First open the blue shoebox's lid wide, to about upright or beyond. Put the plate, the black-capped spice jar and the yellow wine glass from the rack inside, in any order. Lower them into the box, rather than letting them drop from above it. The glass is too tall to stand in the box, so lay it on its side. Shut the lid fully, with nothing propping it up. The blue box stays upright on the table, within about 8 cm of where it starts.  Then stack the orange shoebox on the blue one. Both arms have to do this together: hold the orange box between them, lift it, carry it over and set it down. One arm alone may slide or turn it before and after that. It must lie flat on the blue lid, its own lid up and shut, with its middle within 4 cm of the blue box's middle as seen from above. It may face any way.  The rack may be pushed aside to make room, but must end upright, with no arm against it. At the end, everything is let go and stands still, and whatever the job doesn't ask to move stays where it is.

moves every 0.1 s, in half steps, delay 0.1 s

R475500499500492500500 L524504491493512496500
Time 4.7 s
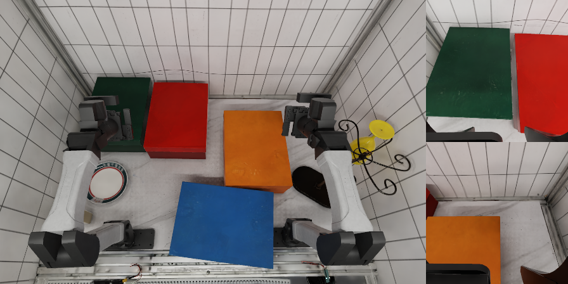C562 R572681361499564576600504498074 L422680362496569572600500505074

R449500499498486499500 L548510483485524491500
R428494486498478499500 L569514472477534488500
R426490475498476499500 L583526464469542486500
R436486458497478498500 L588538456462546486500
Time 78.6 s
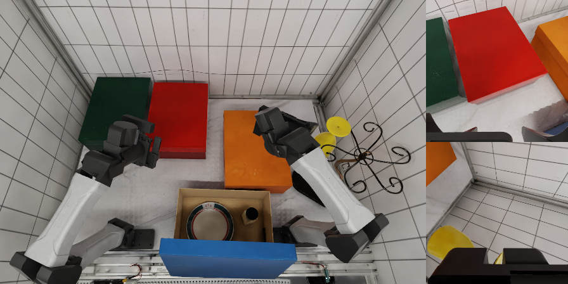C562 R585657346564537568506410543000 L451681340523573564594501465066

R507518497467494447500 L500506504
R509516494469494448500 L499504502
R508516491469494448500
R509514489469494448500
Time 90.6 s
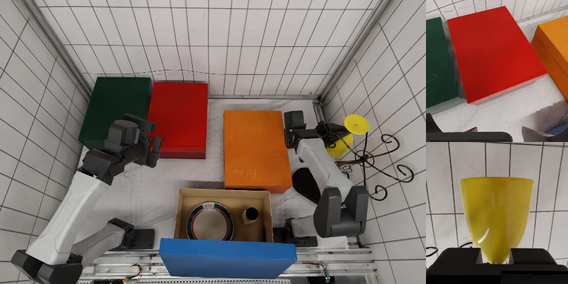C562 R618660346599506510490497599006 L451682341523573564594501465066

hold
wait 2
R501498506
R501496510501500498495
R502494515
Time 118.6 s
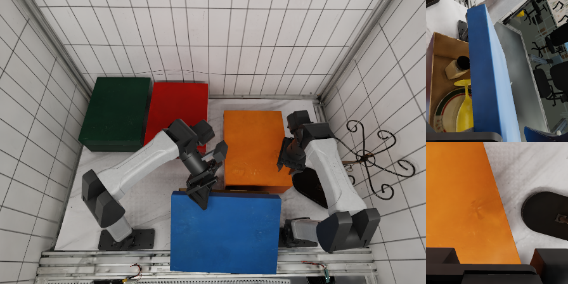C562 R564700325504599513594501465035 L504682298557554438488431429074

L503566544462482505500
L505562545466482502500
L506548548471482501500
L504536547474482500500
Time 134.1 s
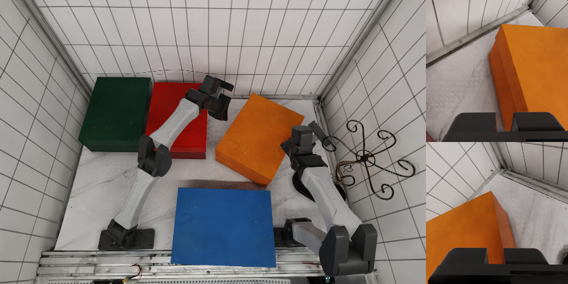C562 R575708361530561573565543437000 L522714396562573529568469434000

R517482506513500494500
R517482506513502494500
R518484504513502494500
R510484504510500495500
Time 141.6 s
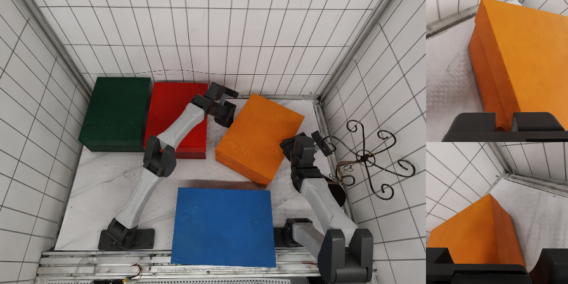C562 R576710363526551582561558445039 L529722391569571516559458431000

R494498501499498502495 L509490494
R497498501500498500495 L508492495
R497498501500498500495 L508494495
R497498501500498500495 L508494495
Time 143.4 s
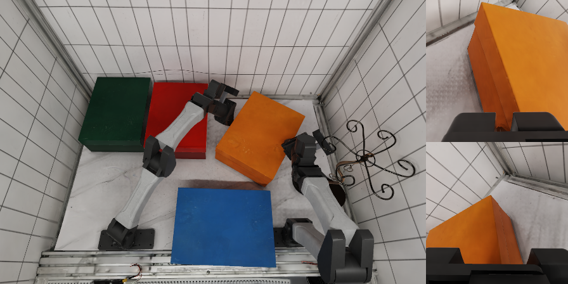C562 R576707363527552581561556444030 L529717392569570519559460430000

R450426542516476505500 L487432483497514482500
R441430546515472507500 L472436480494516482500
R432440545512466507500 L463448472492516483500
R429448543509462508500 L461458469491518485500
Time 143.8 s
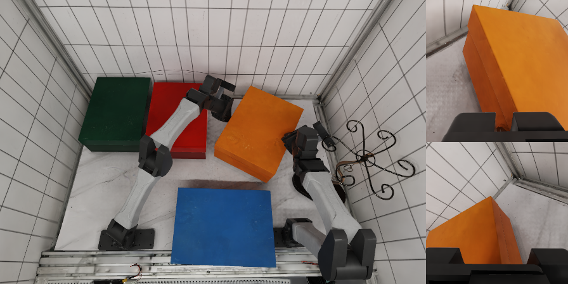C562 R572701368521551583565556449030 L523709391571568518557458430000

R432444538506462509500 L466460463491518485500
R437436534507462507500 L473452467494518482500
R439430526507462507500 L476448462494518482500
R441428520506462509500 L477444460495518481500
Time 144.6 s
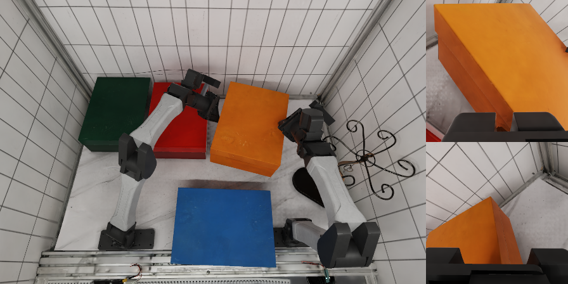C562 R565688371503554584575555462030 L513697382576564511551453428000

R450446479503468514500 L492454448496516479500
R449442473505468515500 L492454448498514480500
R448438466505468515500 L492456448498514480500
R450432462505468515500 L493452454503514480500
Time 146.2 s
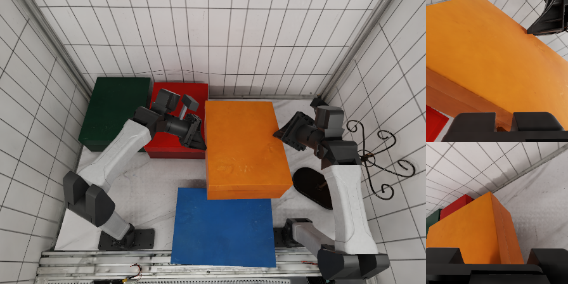C562 R552671344469567568580557481030 L499678339584554499534444424000

R453472431495472511500 L487498457506504490500
R453472431495472511500 L487498457506504490500
R454474429494472510500 L488500455506504490500
R456478431494472510500 L488502458506502490500
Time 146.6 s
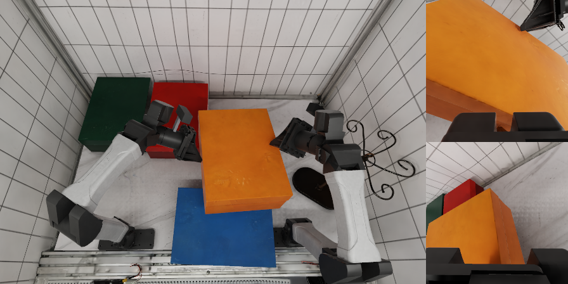C562 R548670335462570561581557485030 L496676328585552497531444423000

R459480430494474510500 L489504460506502490500
R460482431493474512500 L490506463506500490500
R462482432491474511500 L490506466507500493500
R464482433494476510500 L492506467507500493500
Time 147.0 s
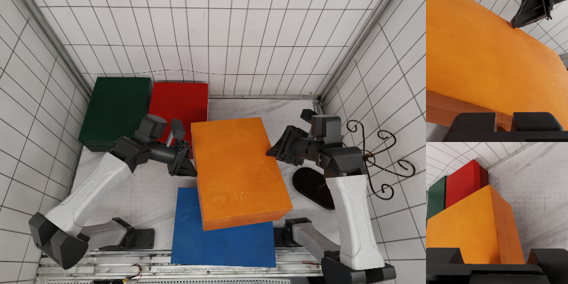C562 R544669325455574550581557490030 L492676314587549494526444421000

R464484433492476509500 L495508466507500493500
R465486431492476509500 L494512468507500493500
R468488431491476511500 L496514469506498494500
R470490434491478511500 L498512473507498493500
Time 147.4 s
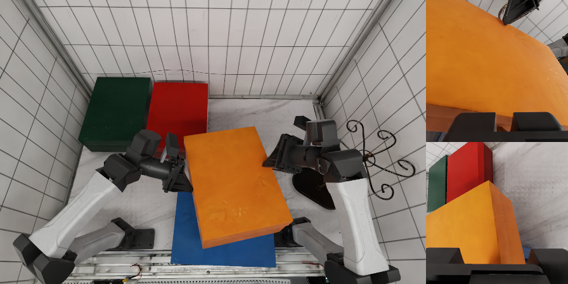C562 R541670316450576541582557494030 L490676302588547491522444420000

R473492434491478511500 L501512472507498493500
R474496435490478508500 L501514475509496494500
R475502433489478507500 L504518474508496495500
R478508433486480508500 L506522478508494495500
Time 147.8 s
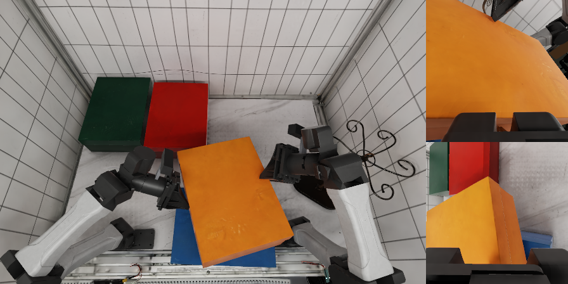C562 R538669306445578530582558499029 L488677289589543484513444418000

R483516433484482507500 L509528482507494497500
R487522438482484506508 L512532491508492498500
R493518458486490503500 L514528511506488501500
R492522471491494504500 L520532521506486501500
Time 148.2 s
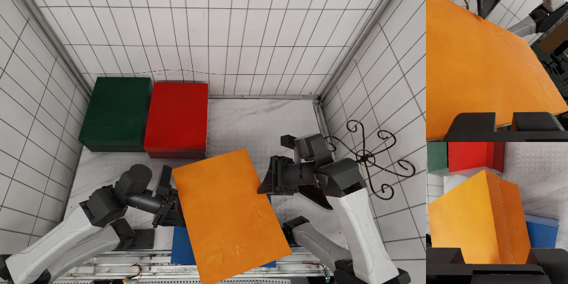C562 R536672295442580517581559502027 L486679278589540477504444417000

R492526479493494503495 L523534528508486502500
R491530480493494503495 L524540529508486502500
R490520489497496505495 L525532536511484502500
R491514499 L526528546511482502500
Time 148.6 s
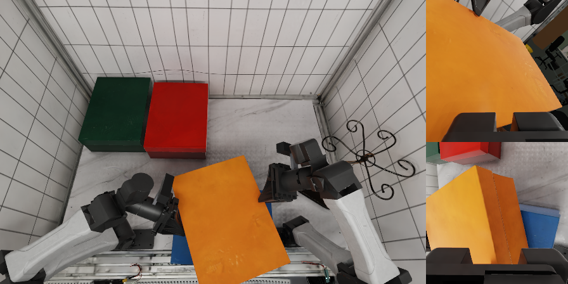C562 R537676291443582511582557502023 L486683273588540473501442418000

R492510505504500505495 L522528549510480504500
R493508507504500505500 L521530550511480505500
R492508509507500504500 L518532551510480506500
R494510510507500504500 L516534550510480506500
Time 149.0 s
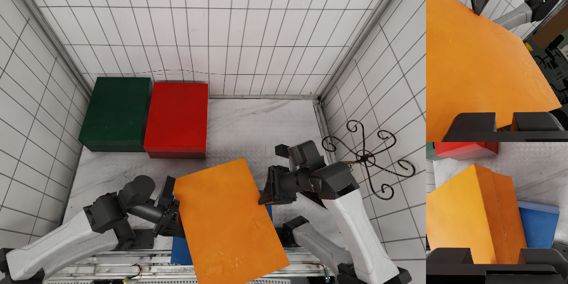C562 R537678291444582509583556501018 L486685273587541473502442419000

R495512511508500502500 L516534547509480508500
R494508513510500504500 L516532547510482506500
R493506515510502504500 L516526547510482506500
R493506515510502504500 L516524547510482506500
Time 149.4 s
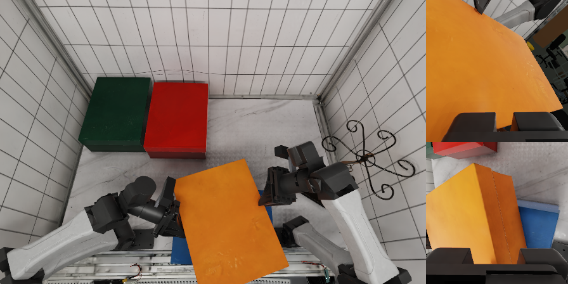C562 R537678290444582509582557501018 L486686273587542473503442419000

R493506515508502502500 L516524547510482506500
R493506515508502502500 L516522547510482506500
R495506516508502502500 L516522547510482506500
R496506514505502503500 L516520543511484505500
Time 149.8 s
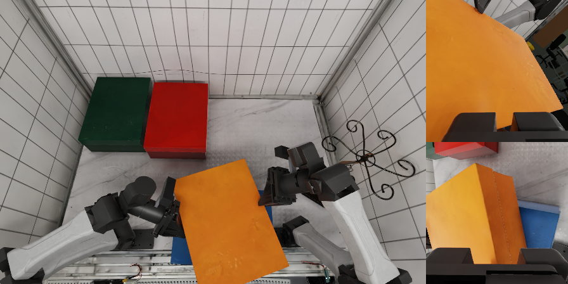C562 R537679290443582510582557502018 L486686273587542473503442419000

R494504513 L514518542510484504500
R494504513 L514516539511484502500
R494504513 L512514538511484502500
R494504513 L512514538511484502500
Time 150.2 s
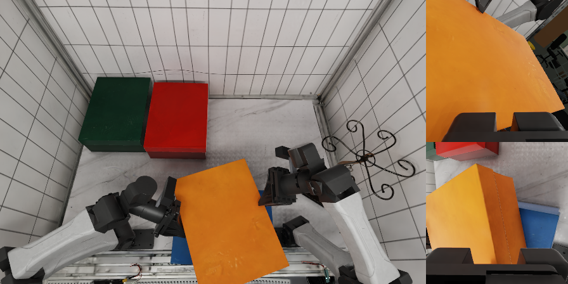C562 R537679290443582511582557502018 L486687273586542473503442419000

R495502511 L512514538511484502500
R494502510 L512514538511484502500
R494502510 L512514538511484502500
R494502510 L512514538510484504500
R494502510 L512514538510484504500
R494500510 L512514538510484504500
R494500510 L512514538511484502500
R494500510 L512514538511484502500
R495500509 L512514538510484504500
R495500509 L512514538510484504500
R495500509 L512514538511484502500
R500500500500500500500 L500500500500500500500
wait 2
L501502503
R500500500500500500540 L488504500499498502490
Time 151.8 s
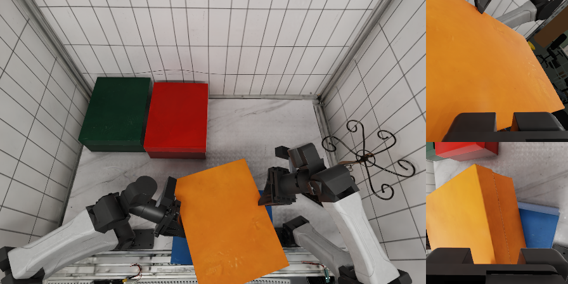C562 R537679290443581511582557502024 L487687273587542473503442418000

R500500500500500500540 L477504495
R508498502499500497540 L466504491497502505500
R515494507500502496518 L456504484494504510500
R525484509511506493505 L449498476488508519500
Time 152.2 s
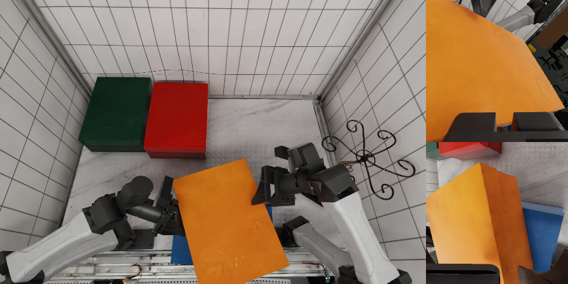C562 R536678291441580510581559501072 L484686275588542477504445417000

R534474509522508490500 L446484466485510521500
R539458510536508487500 L443458463485510524500
R546450509545510483500 L440450461485510528500
R542456507542510481500 L449468464484508526500
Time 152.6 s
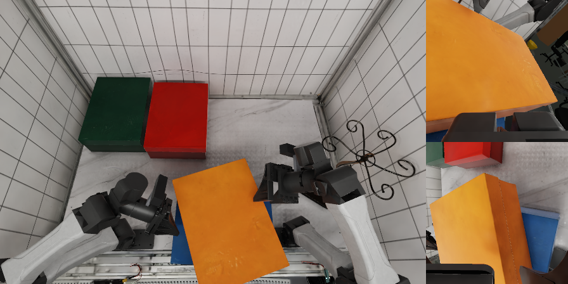C562 R538673293442578522581559506071 L480679273585546475505446416000

R538470507532508482500 L459494468482506522500
R534482507520506482500 L465514469481504519500
R530486509518508483500 L472510473483504516500
R529486506515506483500 L477506476485502512500
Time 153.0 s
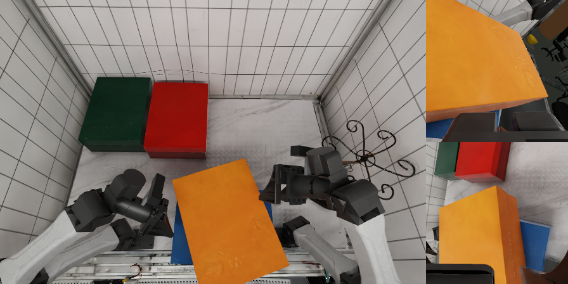C562 R541669293444576534582555513071 L478678272582550474506445417000

R527484505517506484500 L480504479488502509500
R529482506516508486500 L483500482489502507500
R526488504513506487500 L488498485491502504500
R524494503509508489500 L492496490493502503500
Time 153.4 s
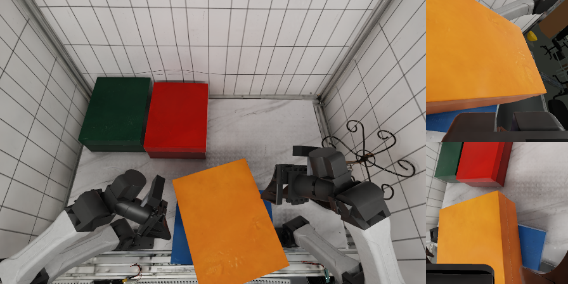C562 R542666294446575538584552517071 L476679270580552471508442419000

R522498499505506489500 L497496493
R522498499504506490500
R520498498504506490500
R520498498504506490500
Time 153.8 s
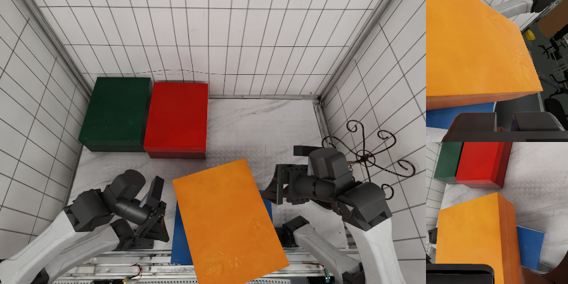C562 R542666294447575539584551517071 L475679269580552469508440420000

R517498499504506493500
R513500498503504495500
R508502498
hold
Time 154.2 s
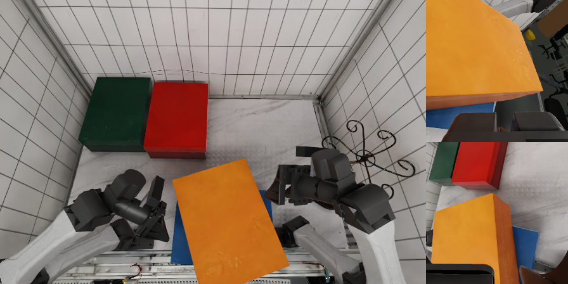C562 R544666294450576541586548515071 L475679269580552469508440420000

hold
hold
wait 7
L501500503501500498540
L501500503501500498540
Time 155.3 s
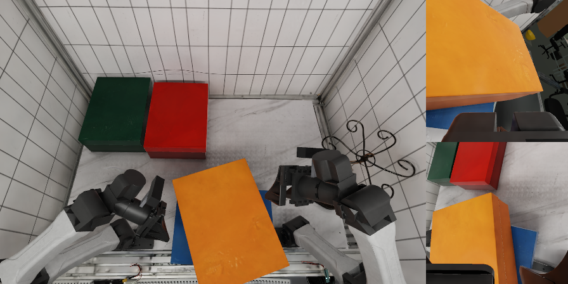C562 R545666294451576542587548516071 L475679270580552469508441420018

L500502500500500500540
L500500500500500500540
L500502500500500500527
L500502500500500500516
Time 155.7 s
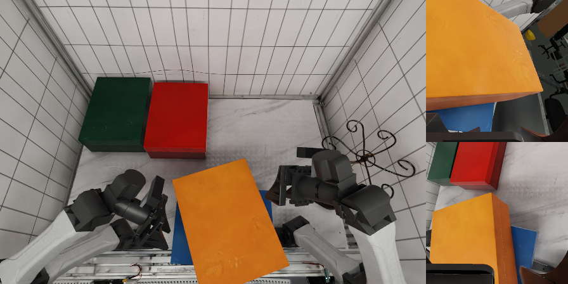C562 R545666294451576542587548516071 L475679270580552469508441420075

hold
hold
hold
hold
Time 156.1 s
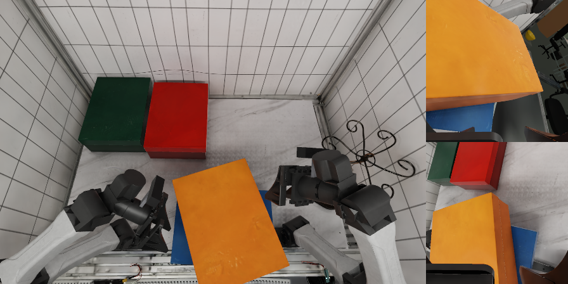C562 R544666293450576542586548516071 L475679270580552469508441420074

hold
hold
hold
hold
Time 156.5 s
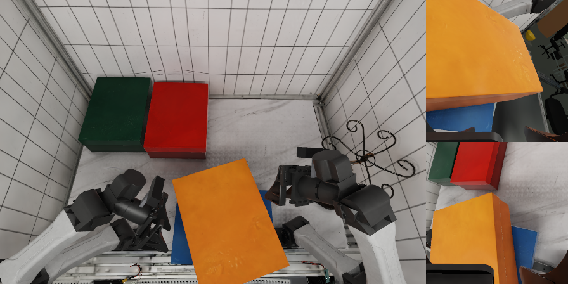C562 R544666294450576542586548516071 L475679270580552469507441420074

hold
hold
hold
hold
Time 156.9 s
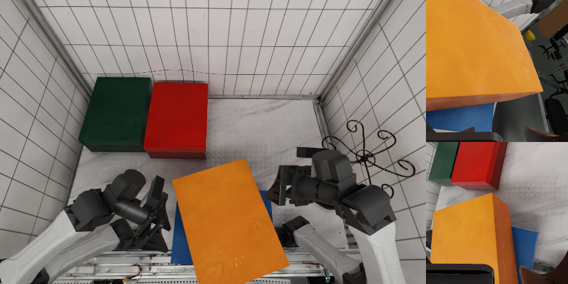C562 R544666294450576542586548516071 L475679270580552469507441420074

done
